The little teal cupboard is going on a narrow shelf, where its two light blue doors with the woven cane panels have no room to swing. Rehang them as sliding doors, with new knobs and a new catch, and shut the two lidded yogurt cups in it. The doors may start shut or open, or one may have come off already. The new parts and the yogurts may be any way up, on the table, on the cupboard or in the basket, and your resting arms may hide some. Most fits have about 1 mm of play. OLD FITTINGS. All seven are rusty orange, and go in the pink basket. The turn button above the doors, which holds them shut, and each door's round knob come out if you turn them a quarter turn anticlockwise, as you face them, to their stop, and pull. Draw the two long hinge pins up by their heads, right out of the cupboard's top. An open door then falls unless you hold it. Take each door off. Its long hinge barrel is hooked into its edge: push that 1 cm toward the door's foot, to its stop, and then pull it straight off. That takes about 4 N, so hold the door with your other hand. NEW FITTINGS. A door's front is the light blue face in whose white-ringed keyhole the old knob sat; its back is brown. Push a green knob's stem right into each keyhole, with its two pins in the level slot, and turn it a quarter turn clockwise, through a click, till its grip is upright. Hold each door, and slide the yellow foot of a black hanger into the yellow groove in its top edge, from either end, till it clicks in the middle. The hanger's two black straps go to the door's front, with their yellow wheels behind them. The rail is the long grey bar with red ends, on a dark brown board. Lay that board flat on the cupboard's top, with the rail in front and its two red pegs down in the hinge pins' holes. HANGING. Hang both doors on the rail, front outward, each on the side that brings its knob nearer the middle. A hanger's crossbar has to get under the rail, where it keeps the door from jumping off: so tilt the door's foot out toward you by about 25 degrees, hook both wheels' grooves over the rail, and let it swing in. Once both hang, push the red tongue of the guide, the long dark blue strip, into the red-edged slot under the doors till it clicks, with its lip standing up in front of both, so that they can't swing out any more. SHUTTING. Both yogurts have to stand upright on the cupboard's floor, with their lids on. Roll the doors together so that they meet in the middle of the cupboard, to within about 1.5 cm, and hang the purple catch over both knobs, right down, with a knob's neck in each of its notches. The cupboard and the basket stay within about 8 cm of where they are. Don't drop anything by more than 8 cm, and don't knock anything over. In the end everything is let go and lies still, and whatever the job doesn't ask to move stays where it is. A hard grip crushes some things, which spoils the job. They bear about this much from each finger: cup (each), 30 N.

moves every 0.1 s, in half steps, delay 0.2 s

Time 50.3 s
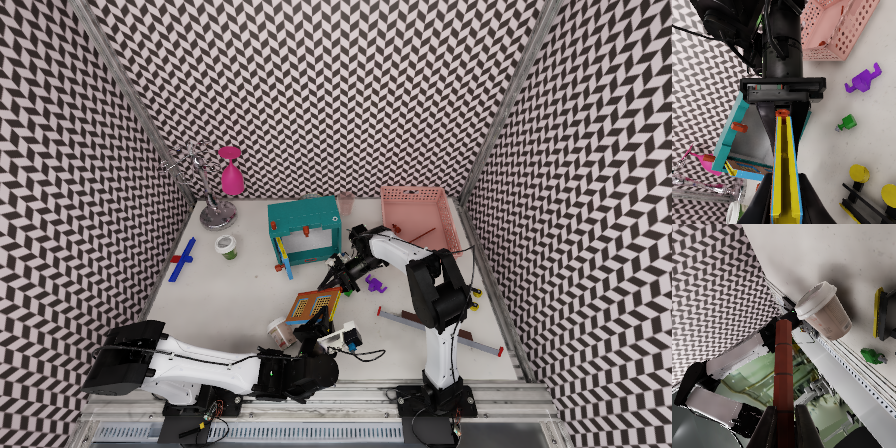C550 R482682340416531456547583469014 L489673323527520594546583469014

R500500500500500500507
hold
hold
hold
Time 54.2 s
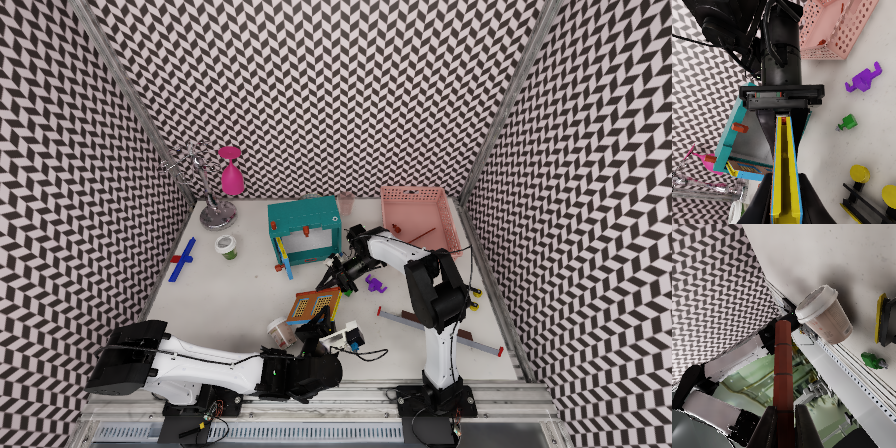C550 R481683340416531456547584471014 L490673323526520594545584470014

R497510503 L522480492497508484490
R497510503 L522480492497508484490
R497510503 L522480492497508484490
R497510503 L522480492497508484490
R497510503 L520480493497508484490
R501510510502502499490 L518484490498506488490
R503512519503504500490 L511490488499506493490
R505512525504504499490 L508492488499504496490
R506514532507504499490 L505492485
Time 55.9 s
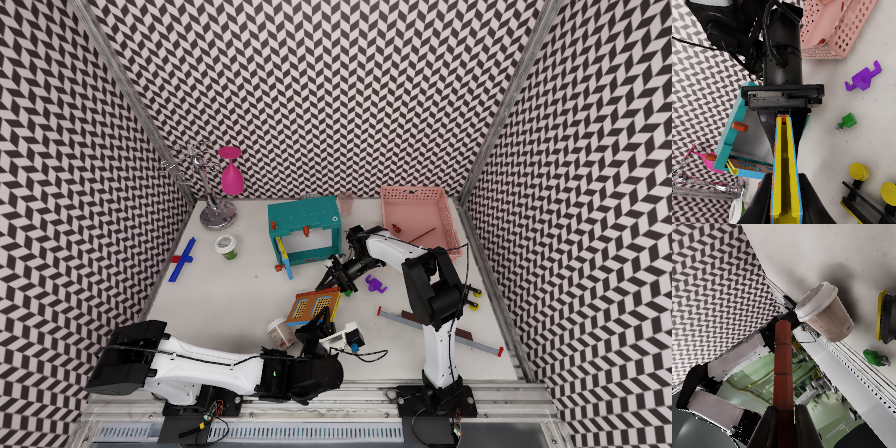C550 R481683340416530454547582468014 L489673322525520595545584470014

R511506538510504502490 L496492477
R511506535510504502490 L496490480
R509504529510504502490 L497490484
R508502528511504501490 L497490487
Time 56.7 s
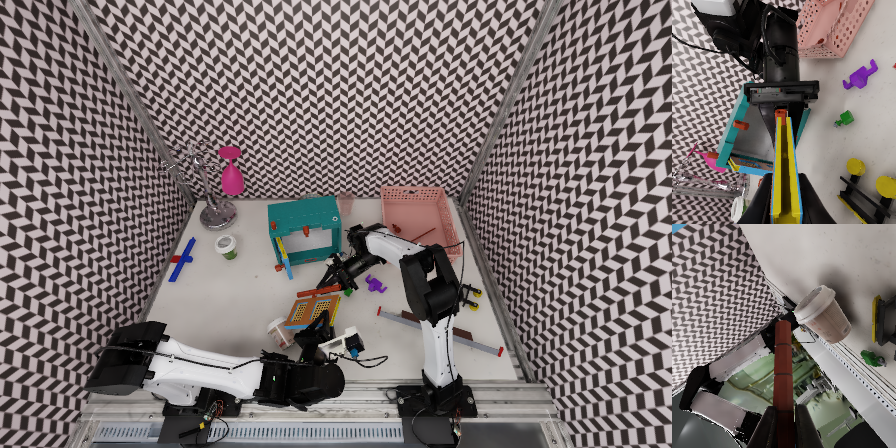C550 R481684343416530455546583469014 L490672319528521594545583468014

R506500492 L467510517505488512490
R505500488495498497490 L469514516505490515490
R505498488493498498490 L472514513505490515490
R504498489493500498490 L476510512505492512490
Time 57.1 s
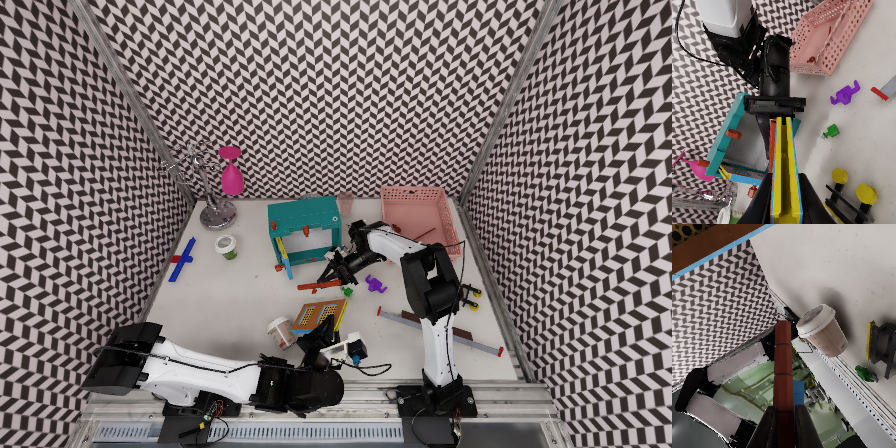C550 R481685347415531458545585473014 L493670316532521592548580465014

R502498493495500497490 L482508510504494507490
R502498496 L488506505504496505490
R502500496 L494504502
R500500497
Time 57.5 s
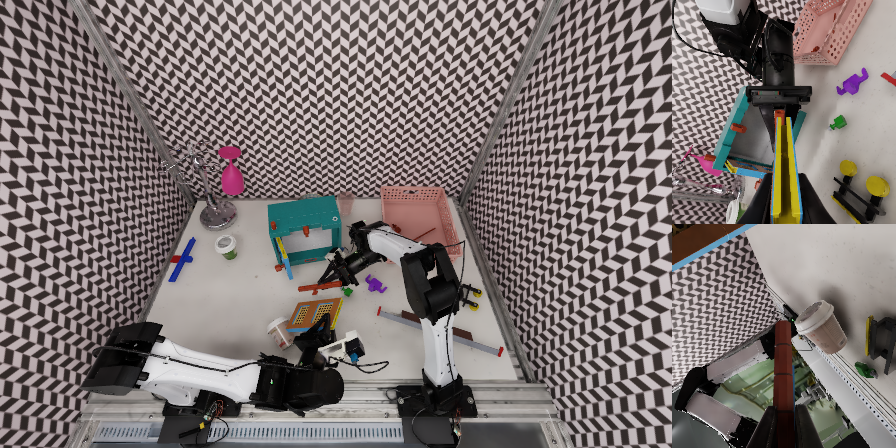C550 R482685346415531457545585472014 L490671318528521594546583468014

hold
hold
hold
hold
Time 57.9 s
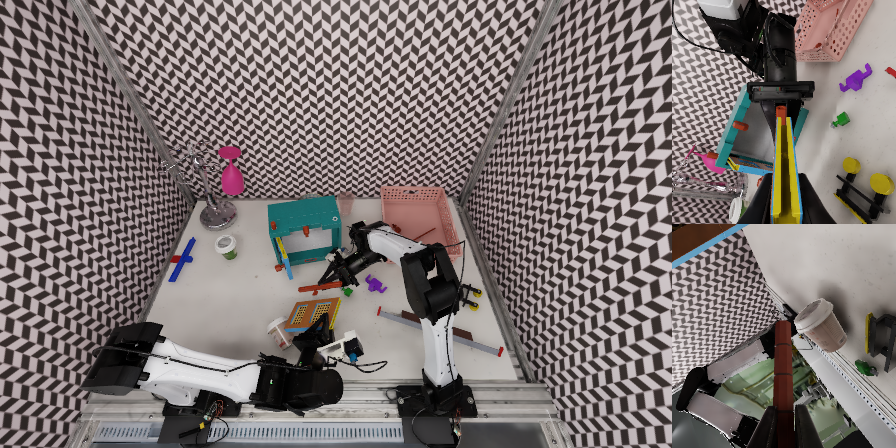C550 R482685346416531457546584471014 L489672318527520594545584469014

hold
hold
hold
hold
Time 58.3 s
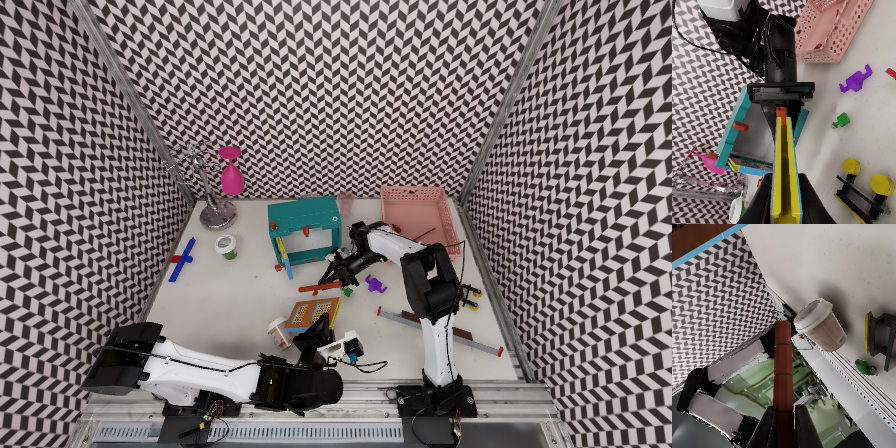C550 R482685346416531457546584471014 L489671318528520594545584469014

R528492508509504495490
R554484517518508487490
R576474527527512482490
R587462534533512483490
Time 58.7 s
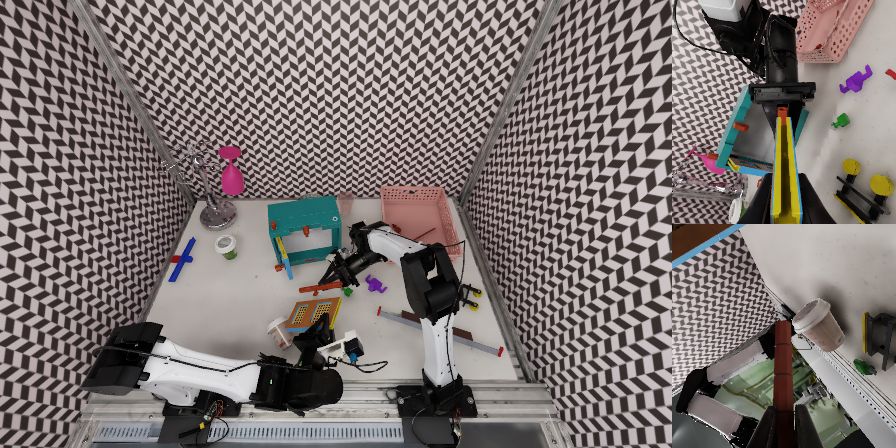C550 R483685346416533457548583470014 L489671318528520594546583469014

R584464531533510483490
R581474533531510481490
R578476539531510481490
R579474546534510481490
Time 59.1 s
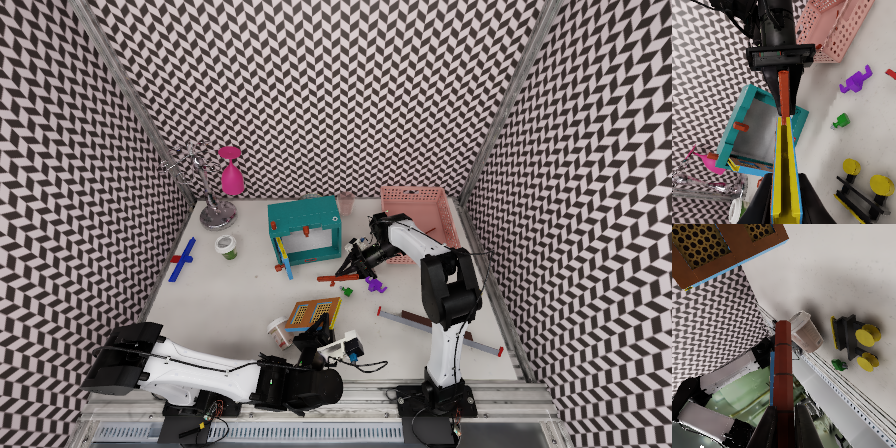C550 R496681352416545470553582477014 L489671318528520594545583469014

R580472553537510482490
R579474556537510482490
R578478557535510483490
R556480541528506487490
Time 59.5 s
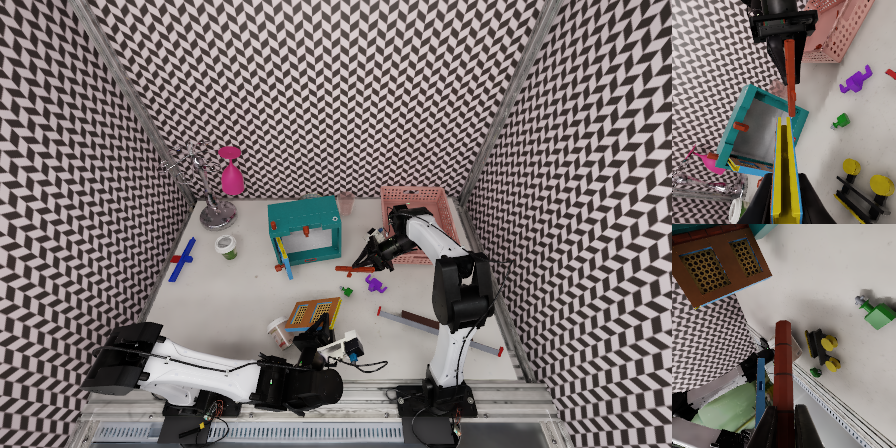C550 R509680359419556483559579482014 L489671318528520594545584469014

R555482545528504487490
R555482553531506487490
R567482566535508486490
R557488557529508488490
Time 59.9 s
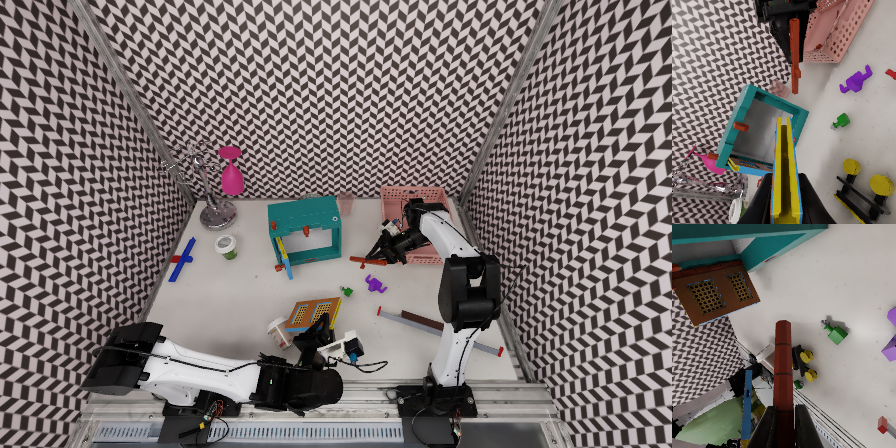C550 R518680366423563493563576487014 L489671318528520594545584469014

R558492561530506485490
R557496567530506485490
R568498579534508484490
R556504568526508488490
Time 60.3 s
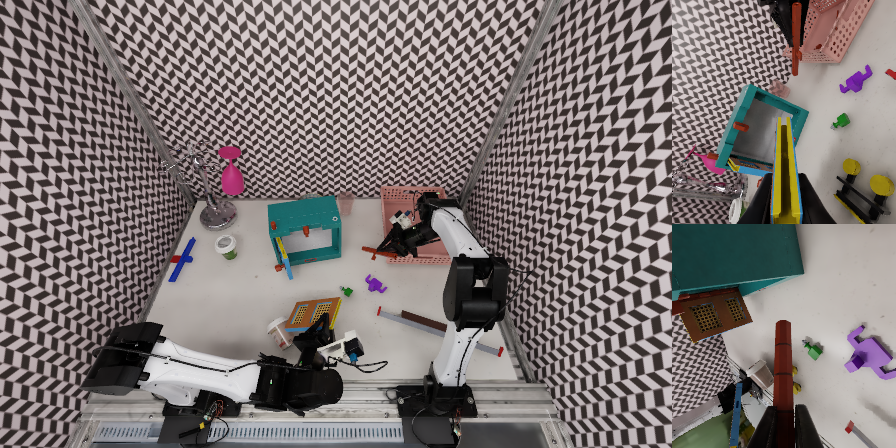C550 R527678373426568504567574491014 L489671318528520594545584469014

R556510568525508486490
R555512574527506485490
R566510586531508484490
R557506575528506487490
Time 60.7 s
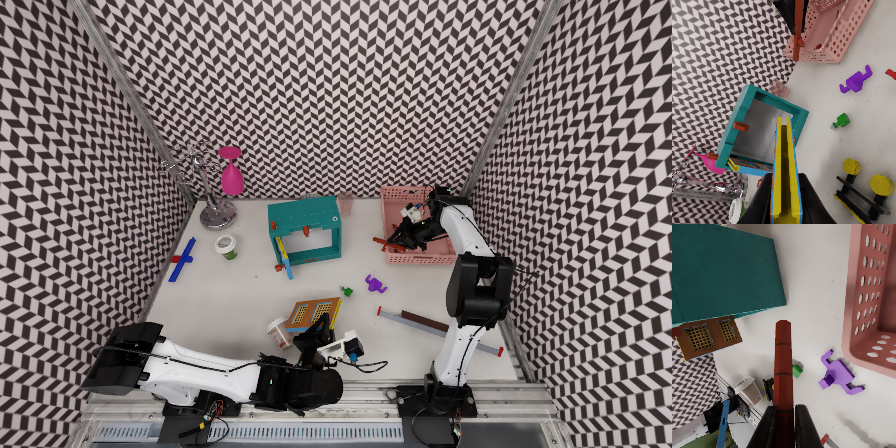C550 R535679380431571515571570494014 L489671318528520594545584469014

R557508575527508485490
R556510578527508485490
R564512590528510484490
R555508577525508486490
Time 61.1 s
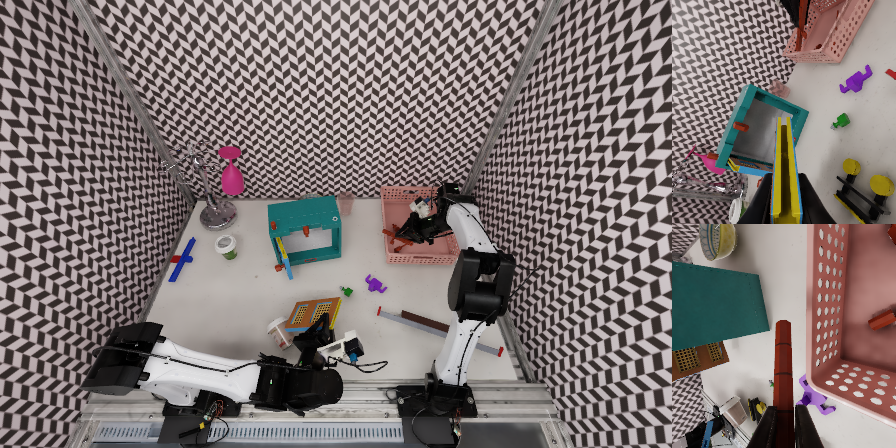C550 R543681389436573524575567497014 L489671318528520594545584469014

R556510578525508486490
R558510580527508485490
R566512593531508484490
R555510577525506486490
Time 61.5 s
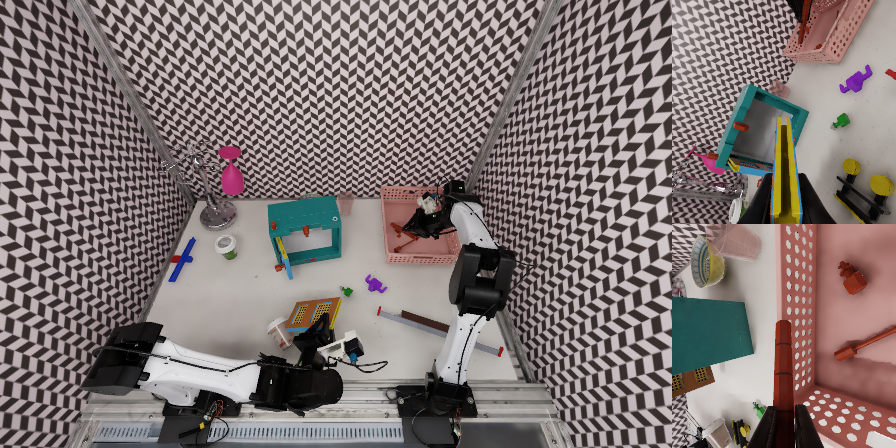C550 R551684397441574533578563498014 L489671318528520594545584469014

R555510579527506485490
R556510584527508485490
R563512596530508482490
R553508578525508486490
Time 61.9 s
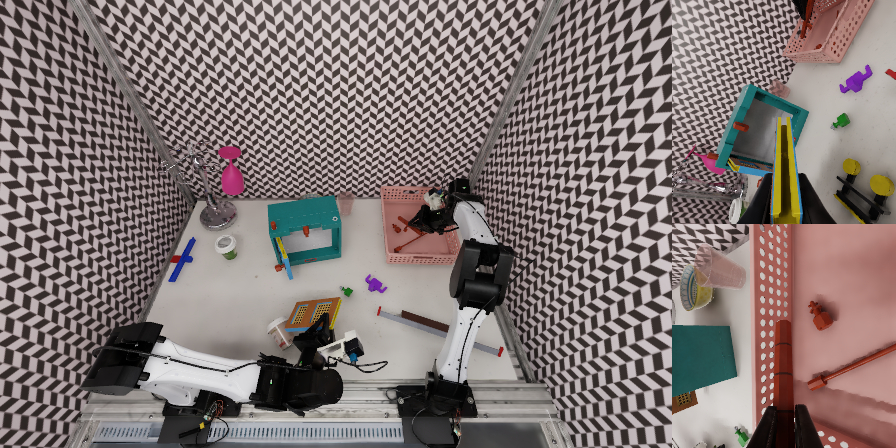C550 R558687406446574541581559499014 L489671318528520594545584469014

R556514578525508486490
R556516581525508486490
R562518594528510484490
R552538579524508488490
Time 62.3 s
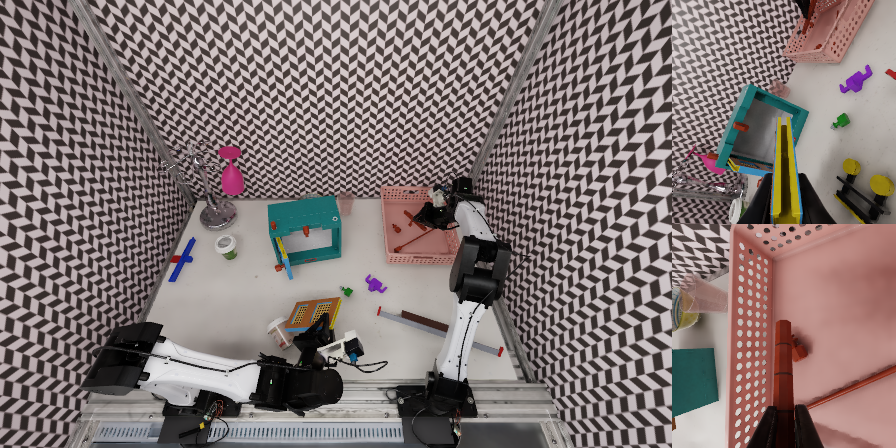C550 R564691415451573548583555500014 L489671318528520594545584469014

R538548557519506489490
R526546543516504491490
R519538534513502494490
R515538527510502497490
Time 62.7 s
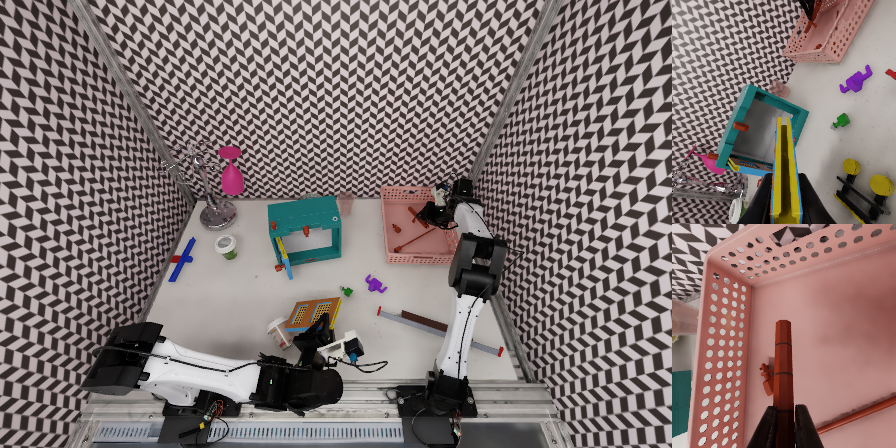C550 R569697423456572554586552501014 L489671318528520594545584469014

R513538521507502496490
R511538517506502498490
R511534517
R512532514
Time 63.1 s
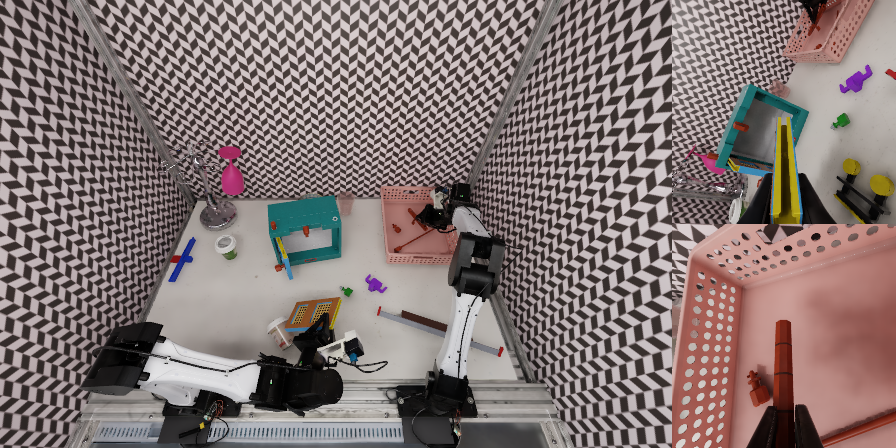C550 R570702424457571556586551502014 L489671318528520594545584469014

R512530514
R512530514503502497490
R510530515
R510526515
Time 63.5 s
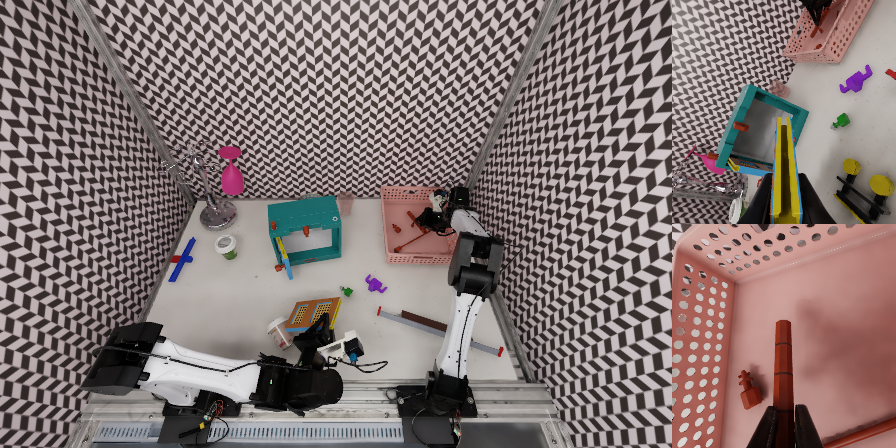C550 R570705424457571555586551502014 L489671318528520594545584469014

R510520515
R512514514
R512514514
R510514512506502498520
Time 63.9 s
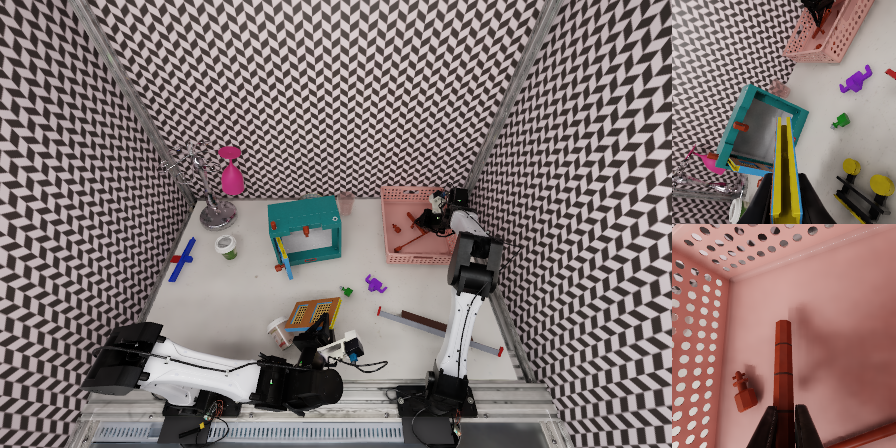C550 R570707424457571555586551502014 L489671318528520594545584469014

R509512511504502499520
R508508506502502499516
R507504505
R505500503
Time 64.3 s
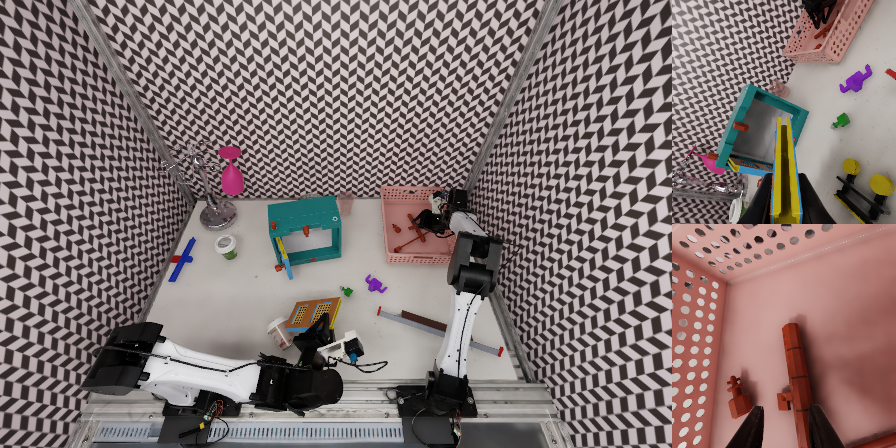C550 R570708425457571557586550502032 L489671318528520594545584469014

R503496503
R503494503
R500494503
R500492503
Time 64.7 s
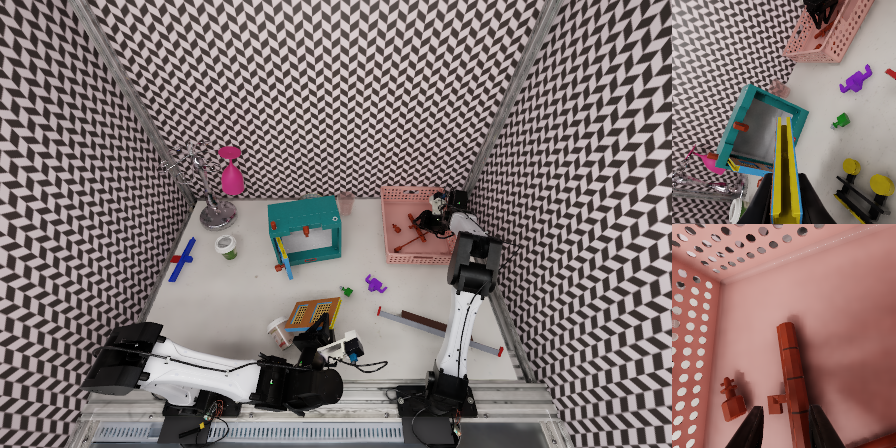C550 R571709425458571557587550502032 L489671318528520594545584469014

R500494503
R500494503
R500494503
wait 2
R497502497
R499504496
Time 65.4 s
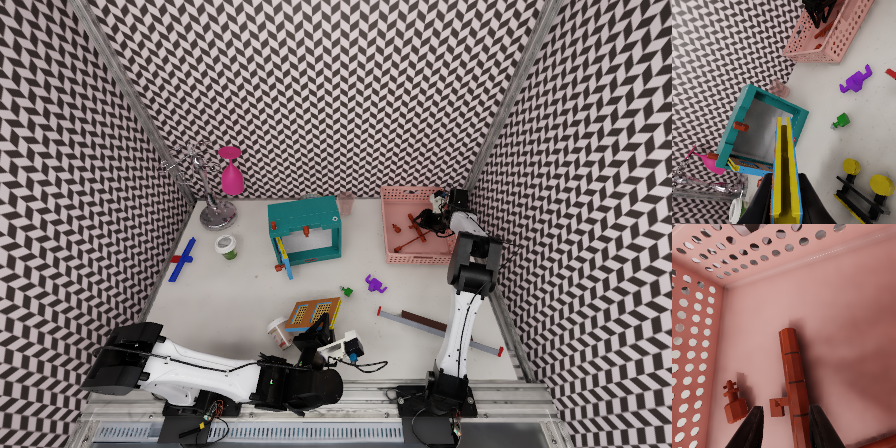C550 R571708426458570557587550502032 L489671318528520594545584469014

R499504496
R497504497
R499502498
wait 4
R499478493498498501500
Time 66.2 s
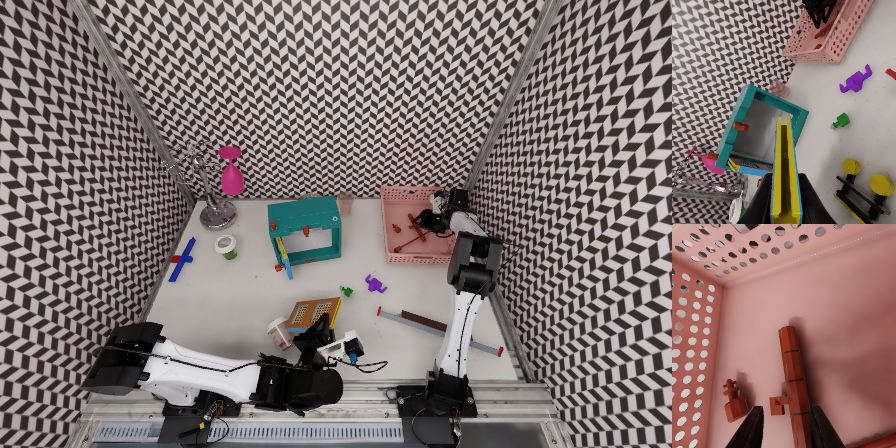C550 R571708426458571557587550502032 L489671318528520594545584469014

R498454488496498501500
R500418479496494498500
R504386473500490494500
R511392446502480487508
R516402420503472482508
